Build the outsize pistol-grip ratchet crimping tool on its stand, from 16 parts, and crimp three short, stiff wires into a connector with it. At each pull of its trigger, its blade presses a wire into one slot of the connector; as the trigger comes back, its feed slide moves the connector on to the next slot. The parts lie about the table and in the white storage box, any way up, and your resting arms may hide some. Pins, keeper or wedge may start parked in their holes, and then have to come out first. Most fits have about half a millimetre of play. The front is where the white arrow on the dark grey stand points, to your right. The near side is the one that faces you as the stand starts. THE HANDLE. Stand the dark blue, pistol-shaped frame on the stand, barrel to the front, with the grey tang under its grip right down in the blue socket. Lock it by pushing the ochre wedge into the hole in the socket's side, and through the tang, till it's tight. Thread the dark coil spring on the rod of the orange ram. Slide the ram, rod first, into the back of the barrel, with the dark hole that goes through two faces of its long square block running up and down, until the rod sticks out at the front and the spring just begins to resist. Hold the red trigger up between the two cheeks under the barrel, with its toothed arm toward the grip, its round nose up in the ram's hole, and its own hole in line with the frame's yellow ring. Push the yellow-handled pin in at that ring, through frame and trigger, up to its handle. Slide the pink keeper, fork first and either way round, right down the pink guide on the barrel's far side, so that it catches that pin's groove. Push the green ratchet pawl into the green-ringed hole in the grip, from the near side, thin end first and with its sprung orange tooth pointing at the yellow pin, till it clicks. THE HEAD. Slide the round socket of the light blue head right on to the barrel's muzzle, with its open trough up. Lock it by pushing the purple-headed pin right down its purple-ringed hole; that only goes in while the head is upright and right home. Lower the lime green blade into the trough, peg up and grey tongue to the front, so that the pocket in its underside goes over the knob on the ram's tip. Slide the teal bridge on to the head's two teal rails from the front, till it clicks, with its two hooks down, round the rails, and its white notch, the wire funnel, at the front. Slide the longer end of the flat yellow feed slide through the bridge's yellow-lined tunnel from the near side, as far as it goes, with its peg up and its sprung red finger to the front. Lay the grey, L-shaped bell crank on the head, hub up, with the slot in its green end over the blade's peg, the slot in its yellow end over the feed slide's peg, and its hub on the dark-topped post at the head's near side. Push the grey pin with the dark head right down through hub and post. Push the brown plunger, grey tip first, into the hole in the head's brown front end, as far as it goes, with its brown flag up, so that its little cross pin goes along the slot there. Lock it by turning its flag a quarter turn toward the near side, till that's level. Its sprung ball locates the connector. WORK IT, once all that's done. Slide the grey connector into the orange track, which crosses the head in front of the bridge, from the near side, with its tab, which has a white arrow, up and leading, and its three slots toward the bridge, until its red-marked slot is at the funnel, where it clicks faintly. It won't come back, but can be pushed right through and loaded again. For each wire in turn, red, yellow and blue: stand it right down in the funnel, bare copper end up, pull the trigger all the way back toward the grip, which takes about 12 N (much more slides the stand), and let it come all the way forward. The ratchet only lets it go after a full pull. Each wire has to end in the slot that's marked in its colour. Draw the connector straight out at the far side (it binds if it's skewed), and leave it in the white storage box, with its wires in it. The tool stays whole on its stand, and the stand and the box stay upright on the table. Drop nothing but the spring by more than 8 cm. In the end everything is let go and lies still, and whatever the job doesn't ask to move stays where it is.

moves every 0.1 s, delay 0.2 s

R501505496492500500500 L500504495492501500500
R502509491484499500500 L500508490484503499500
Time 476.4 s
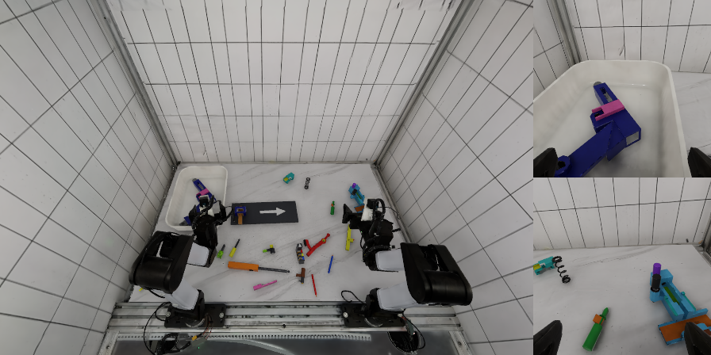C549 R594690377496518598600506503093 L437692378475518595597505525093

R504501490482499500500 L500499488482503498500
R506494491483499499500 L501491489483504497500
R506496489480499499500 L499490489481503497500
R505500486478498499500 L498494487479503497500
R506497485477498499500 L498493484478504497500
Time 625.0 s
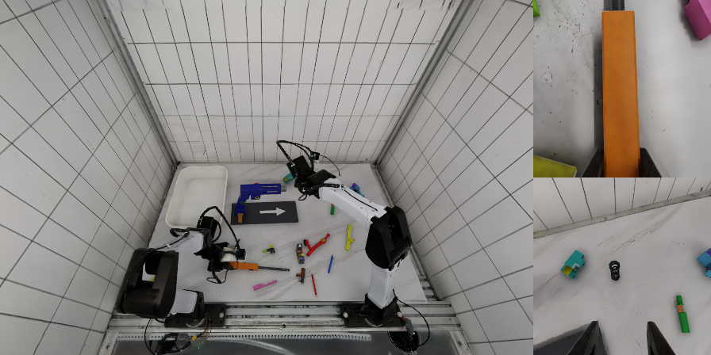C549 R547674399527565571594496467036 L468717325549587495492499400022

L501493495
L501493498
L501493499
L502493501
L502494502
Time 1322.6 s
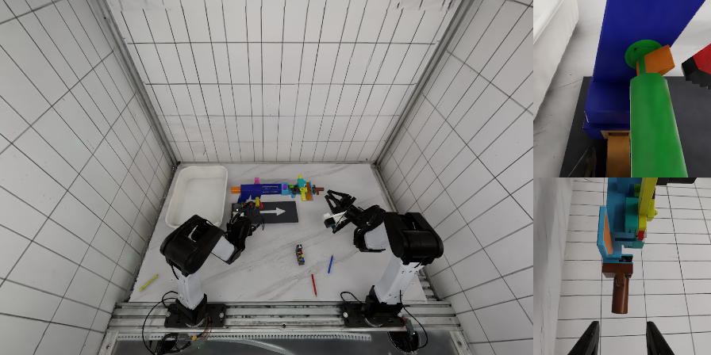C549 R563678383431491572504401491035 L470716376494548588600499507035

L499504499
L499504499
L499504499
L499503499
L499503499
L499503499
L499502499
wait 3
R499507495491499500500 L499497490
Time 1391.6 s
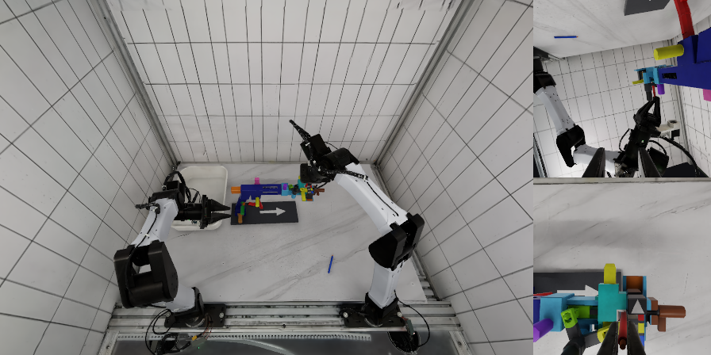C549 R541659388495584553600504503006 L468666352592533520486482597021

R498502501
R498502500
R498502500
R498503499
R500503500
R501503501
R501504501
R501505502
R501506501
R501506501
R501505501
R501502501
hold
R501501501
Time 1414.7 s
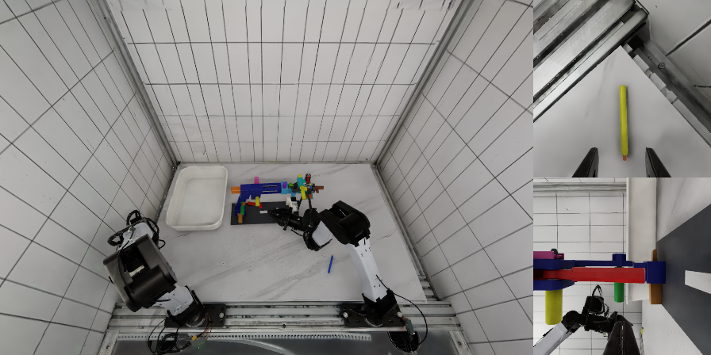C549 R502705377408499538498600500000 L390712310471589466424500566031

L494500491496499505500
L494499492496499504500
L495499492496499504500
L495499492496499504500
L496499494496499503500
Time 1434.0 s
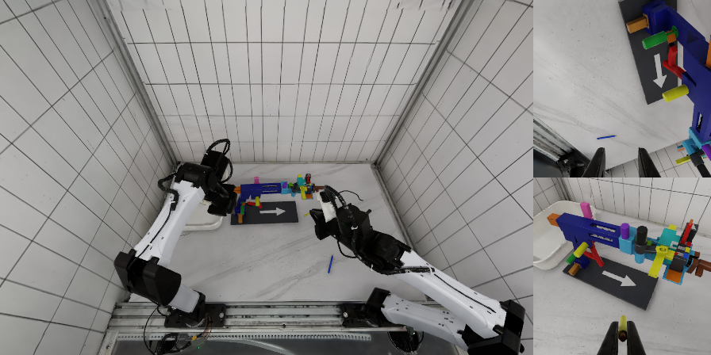C549 R541657352463551577592508539006 L472662352529594518523475594021

R522488529487525498495
R518488532487525497495
R516489533486525497495
R513490534486525496495
R512491534486524496495
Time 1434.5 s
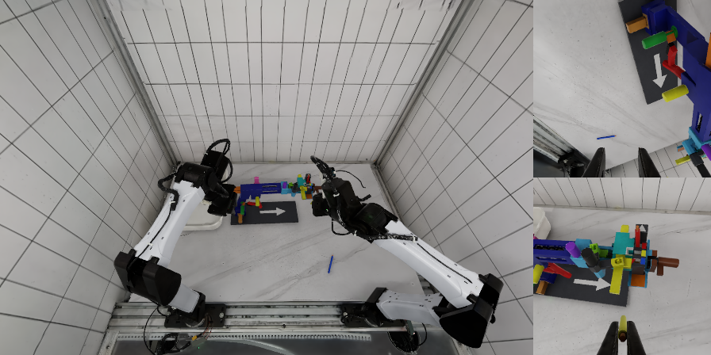C549 R544653367487565575599509509006 L472662352530594518523475594021

R510492532488522495495
R509493529488520495495
R506492524492516496495
R504492519495512497495
R505493513497509498495
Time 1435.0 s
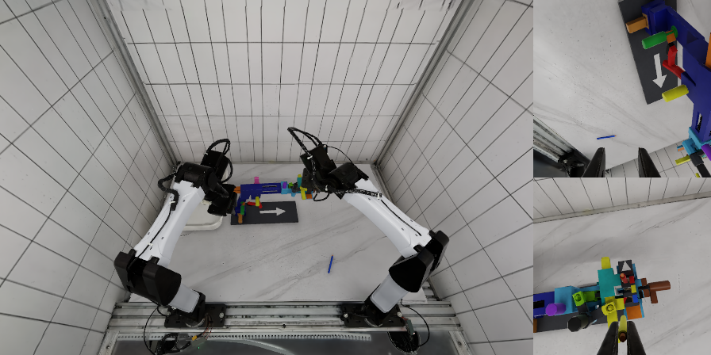C549 R541650384505574567599508485006 L472662352530594518523475594021

R506492509498507498495
R507499506498506497495
R508505503498504497495
R508509502498503496495
R507509502498503496495
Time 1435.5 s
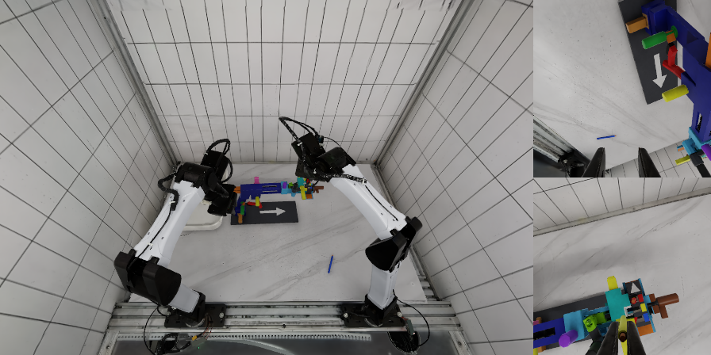C549 R540649388508575565597508479006 L472662352530594518523475594021

R506510503499503497495
R505511504499503497495
R505511505499503497495
R504507506500502497495
R505505505500502497495
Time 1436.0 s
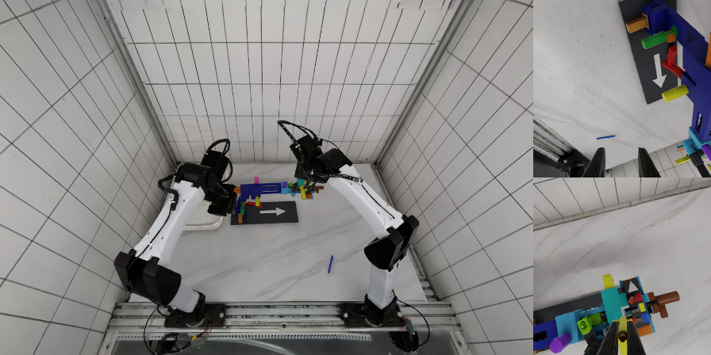C549 R540652389509577564597507478006 L472662352530594518523475594021

R506503503500502497495
R506502502500502497495
R506502502500502497495
R506502502500502497495
R506502502500502497495
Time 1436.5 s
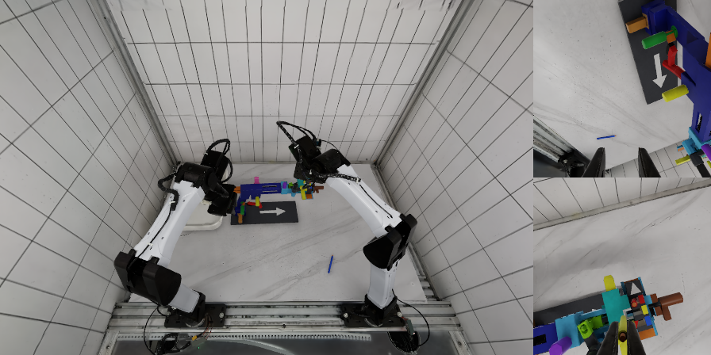C549 R540653389510576564597507477006 L472662352530594518523475594021

R504501501
R503500499
R501499499
R501499498
hold
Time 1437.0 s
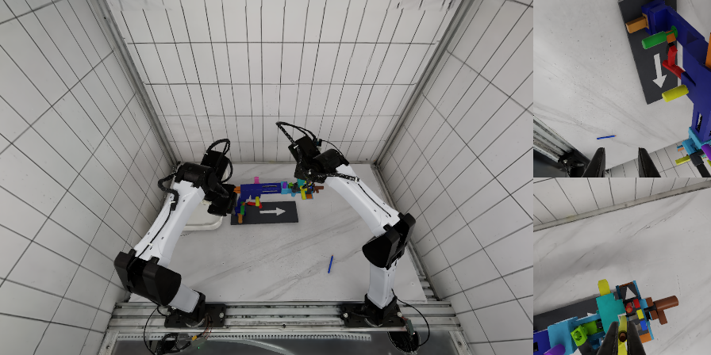C549 R541654390513576564597504475006 L472662352530594518523475594021

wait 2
R499498500
R499498500
R499498500
R499498500
R498501500
R497504500500499501495
R497503500
R498504500
R498503500
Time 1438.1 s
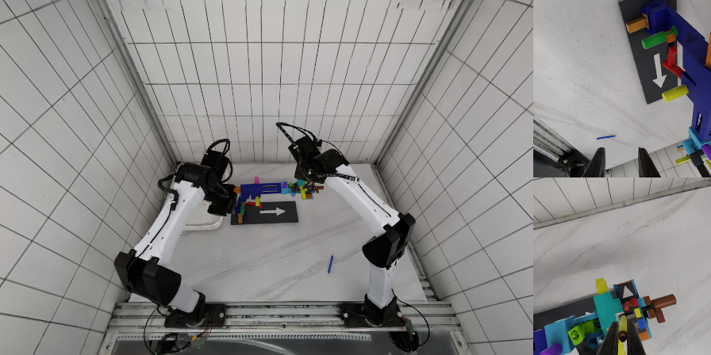C549 R541654390513576563597504475006 L472662352530594518523475594021

R498503500
R498502500
R498502499
R498502499
R498500499
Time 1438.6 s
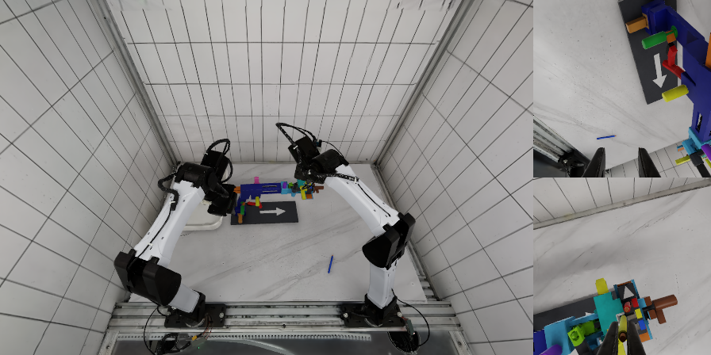C549 R541655390513576563597503475006 L472662352530594518523475594021

R499497499
R499497499
R499497499
R500497498
R500497498
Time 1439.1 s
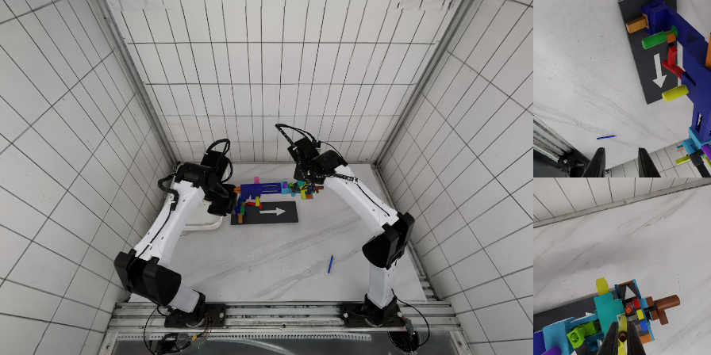C549 R541656390513577563597504476006 L472662352530594518523475594021

R501497499
R501497499
hold
R500501500
R500503500
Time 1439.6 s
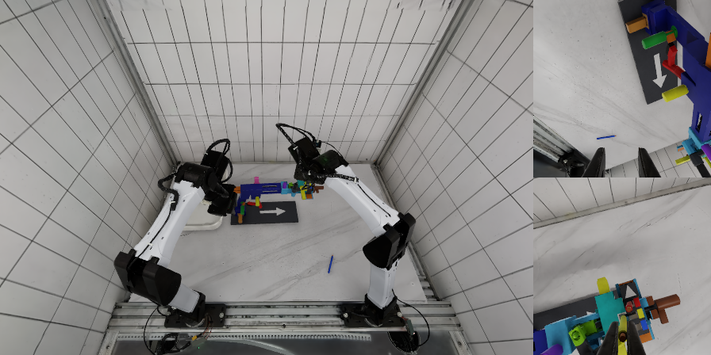C549 R541655390512576563597505476006 L472662352530594518523475594021

R500503500
hold
R500500501
R501500501
hold
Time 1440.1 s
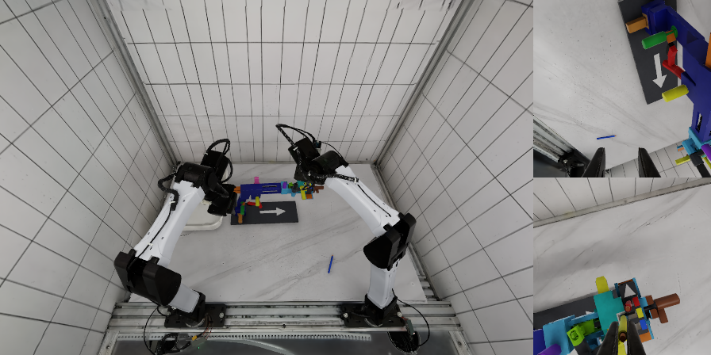C549 R541656390512577563597504476006 L472662352530594518523475594021

R499501501
R498501500
R498501500
R499502500
R500503501
R501505501
R501505501
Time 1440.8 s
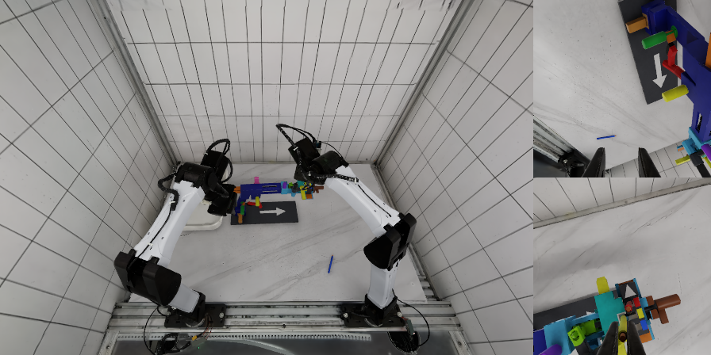C549 R541656390512576563597504476006 L472662352530594518523475594021

R501504501
R500502501
hold
hold
hold
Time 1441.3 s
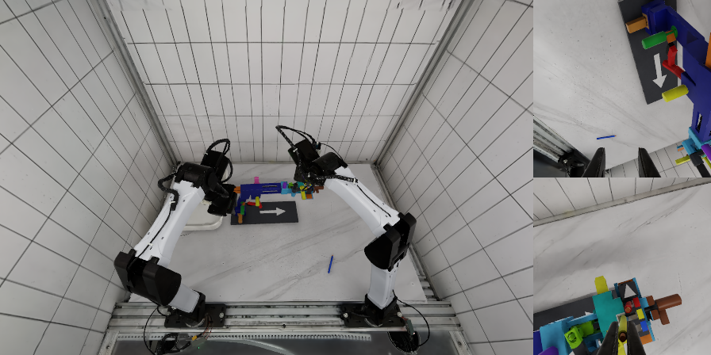C549 R541658390512577563597504476006 L472662352530594518523475594021

R500502500
R499505499
R499504499
R499502500
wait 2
R500502501
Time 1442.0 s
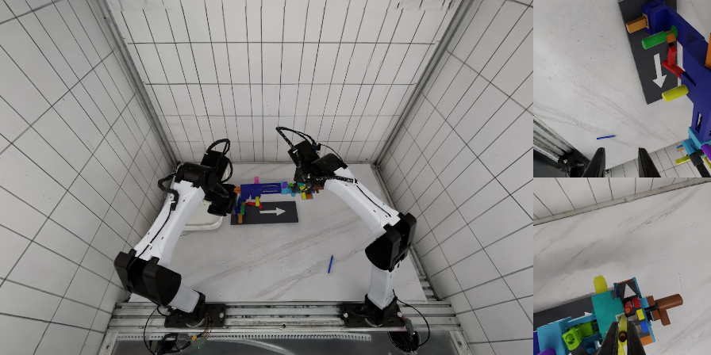C549 R541659390512576563597504476006 L472662352530594518523475594021

R500503501
R500503500
hold
R501501500
hold
R502501501
R501501502
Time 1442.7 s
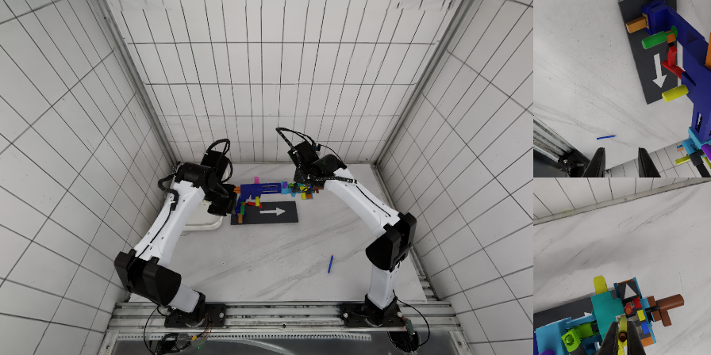C549 R541659390512577563597504476006 L472662352530594518523475594021

hold
R498501501
R498501500
R497501500
R499501499
hold
R500502500
R502501501
R501502501
R501502501
R500503501
R500503501
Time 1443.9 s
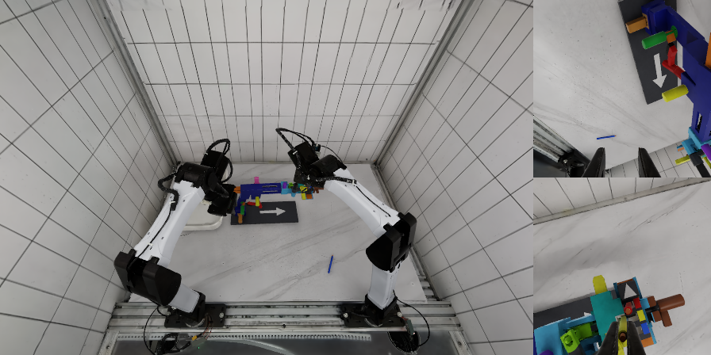C549 R541660390513577563597504476006 L472662352530594518523475594021

hold
hold
hold
hold
R499501500
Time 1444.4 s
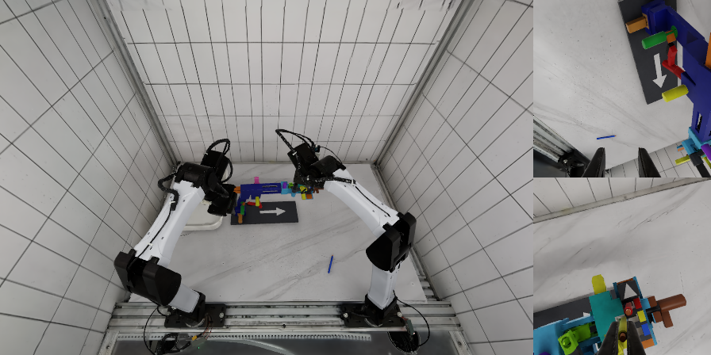C549 R541661390513577563597504476006 L472662352530594518523475594021

R499501500
R499502500
R499503501
R498504501
R499504501
R499504501
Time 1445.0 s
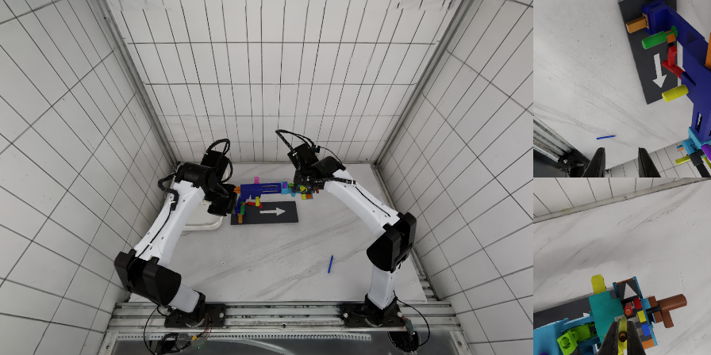C549 R541662390513577563597504476006 L472662352530594518523475594021

R498504501
R498503500
R499503500
R499502500
hold
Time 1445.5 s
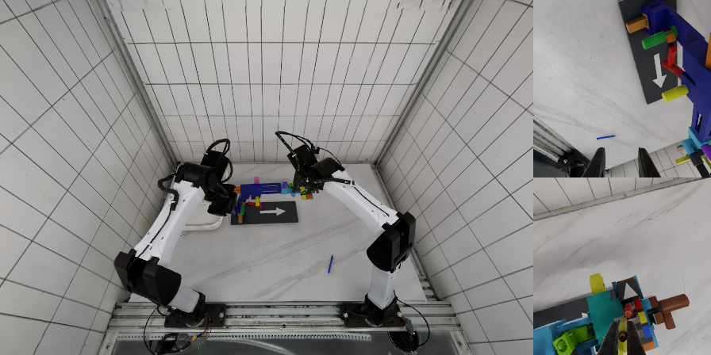C549 R541663390513577563597504476006 L472662352530594518523475594021

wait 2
R500500500
R501500501
R501500501500500500521
R501499501500500500521
R501500501500500500515
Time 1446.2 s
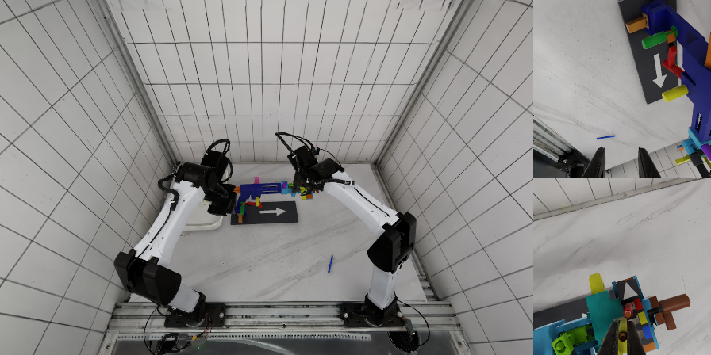C549 R541664390512576563597504476018 L472662352530594518523475594021

hold
R502501500
R502501499
R502501499
R502501499
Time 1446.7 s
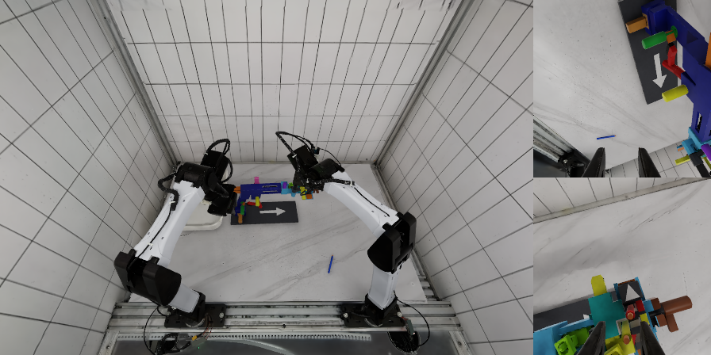C549 R541663390512576564597505476026 L472662352530594518523475594021

R502501499
hold
hold
hold
R500501498
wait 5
R496486489500501502500
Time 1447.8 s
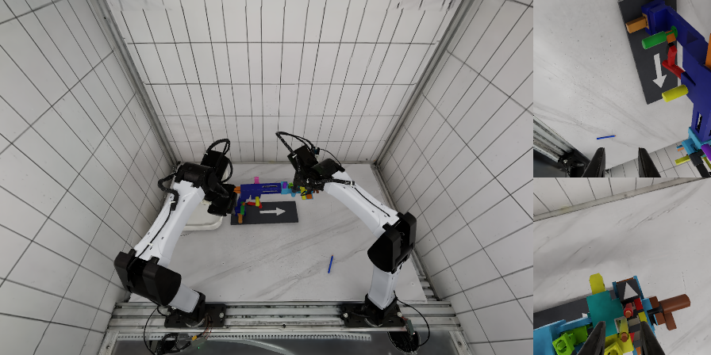C549 R541664390512577563597504476026 L472662352530594518523475594021

R492472477501502503500
R483464478503502512500
R475461483506502520500
R474466491506503526500
R470472496506502528500
R464474498506501531500
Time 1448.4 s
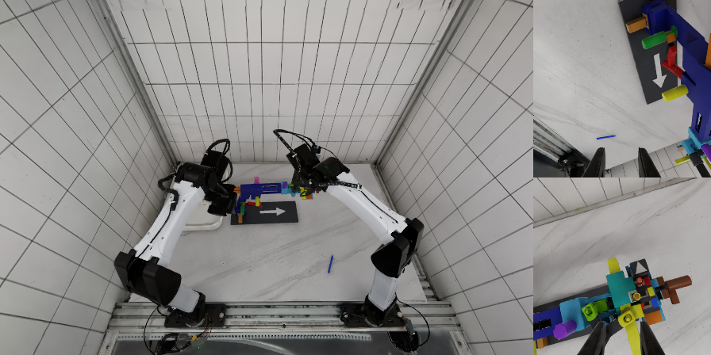C549 R537654383503576565595517475026 L472662352530594518523475594021

R461474498506500532500
R461475496504500532500
R460476496503499532500
R459479495501498532495
R458481494500497532495
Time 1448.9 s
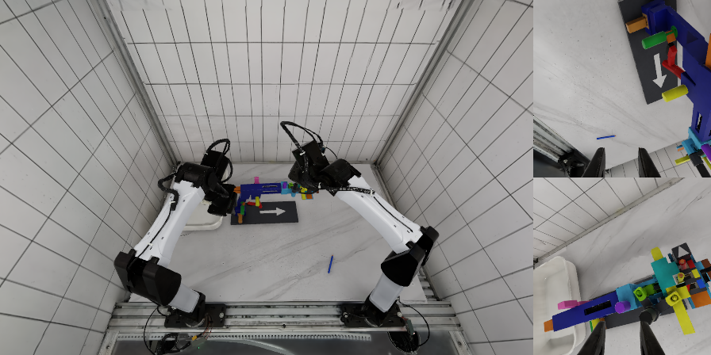C549 R525645380476569568582552476025 L472662352530594518523475594021

R457484493499496532495
R455485492498494532500
R454489490497493532500
R453491488496492532500
R452496485494491531495
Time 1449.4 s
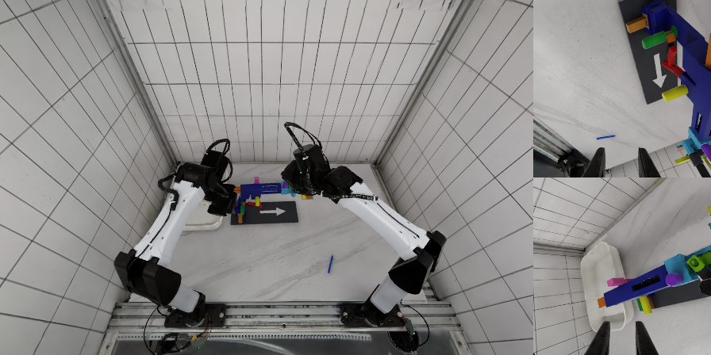C549 R514644376454562564564573476019 L472662352530594518523475594021

R452497484493490530495
R453500481492489529495
R455503479491488528500
R458505475490487527500
R461505473490486526500
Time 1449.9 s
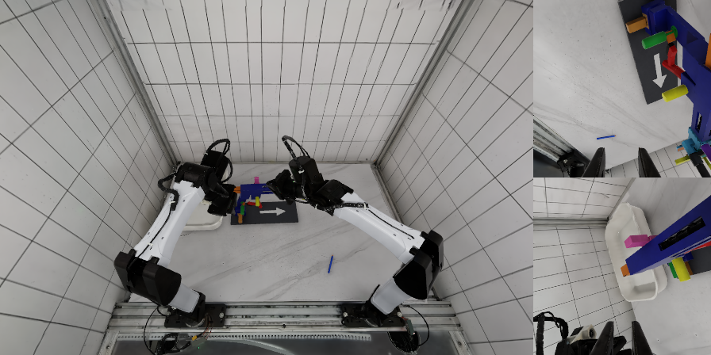C549 R499652368430552548542585468012 L472662352530594518523475594021

R470497480494489521500
R472498481495489520500
R471501480495488520500
R474506480495488518500
R476514481496488517495
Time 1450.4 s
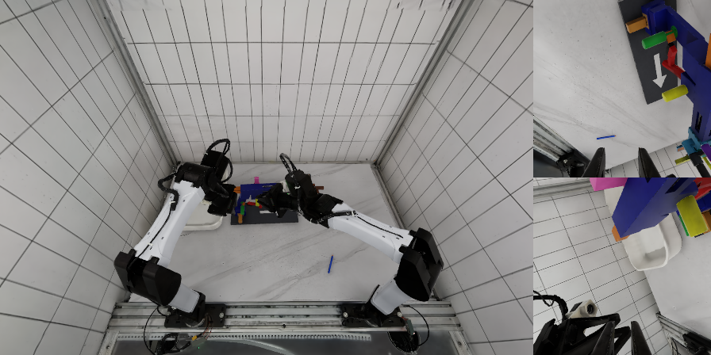C549 R491660360417543534530587461012 L472662352530594518523475594021

R477519484498488517495
R478525486498488515500
R483532493500489514500
R488532499503490515500
R492523502504493514500
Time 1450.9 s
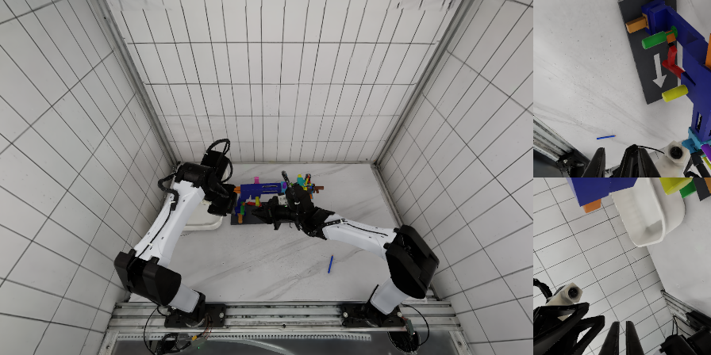C549 R486671353408533521522588458004 L472662352530594518523475594021

R498521511509495513495
R504517519513498514495
R505514519513499513500
R509517521516500511500
R512515522520501511500
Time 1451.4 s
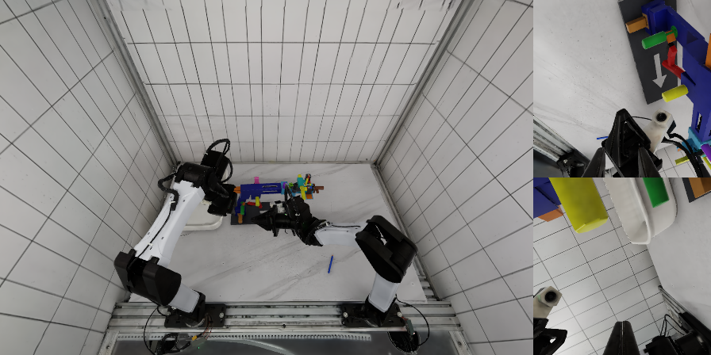C549 R488686357404522519514592462000 L472662352530594518523475594021

R514512522521501510500
R519515523521503509500
R522514522523504509500
R522513519522504508500
R523518518519504505500
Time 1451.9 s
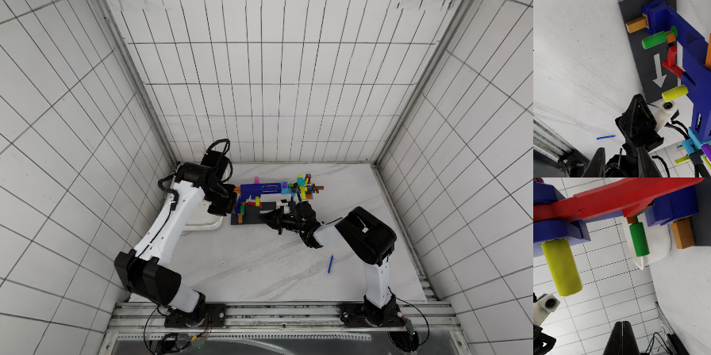C549 R494693365404511526505597478000 L472662352530594518523475594021

R522520516516504504500
R522523516515505503500
R515518510511503502500
R504511514510502502500
R494502518509501502500
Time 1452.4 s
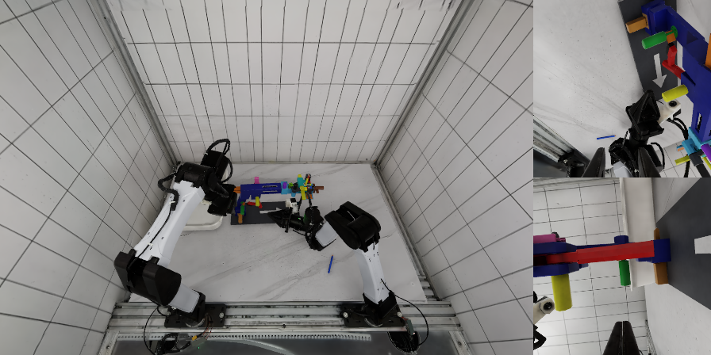C549 R503704373406505534502600490000 L472662352530594518523475594021

R491502522509501503500
R492506521507501502500
R494510516504501501500
R494510513
R494509511
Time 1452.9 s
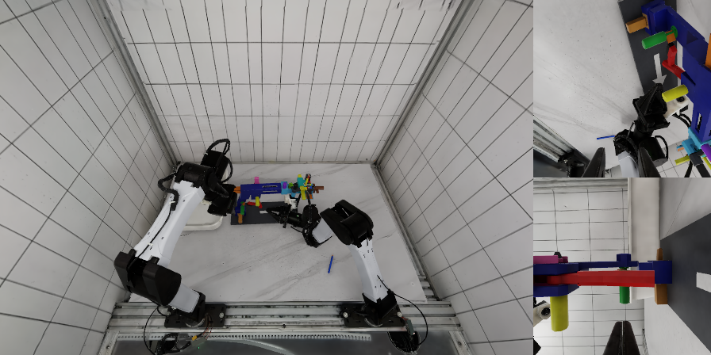C549 R500703379406500535499600498000 L472662352530594518523475594021

R494510510
R494512509
R494514509501500499500
R494514509
R496514507
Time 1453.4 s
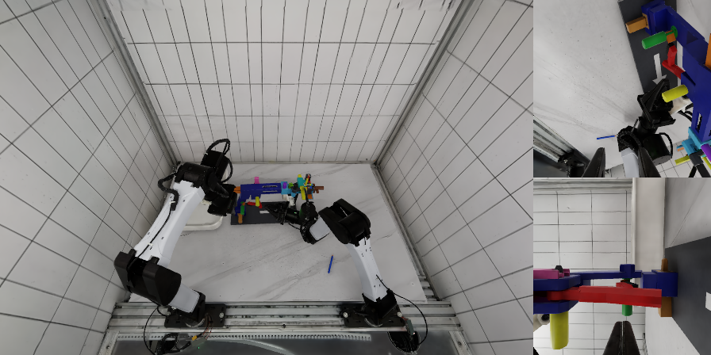C549 R498701383406498535498600500000 L472662352530594518523475594021

R497514503
R499513502
R499512502
R499512502
R499512502
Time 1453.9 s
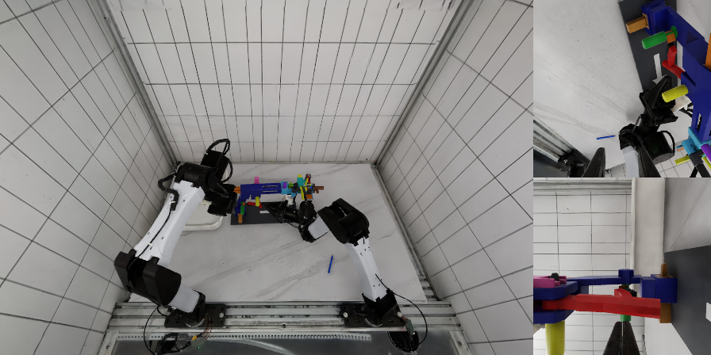C549 R497702384406498535498600500000 L472662352530594518523475594021

R500510502
R500504501
R500498501
R499495501
R500496501
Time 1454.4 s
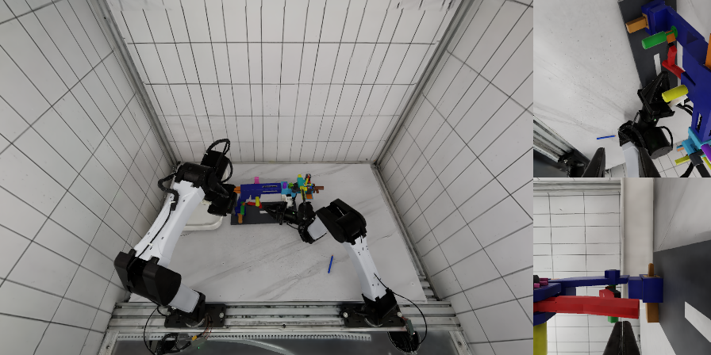C549 R497706384406500535500600499000 L472662352530594518523475594021

R500498500
hold
hold
hold
hold
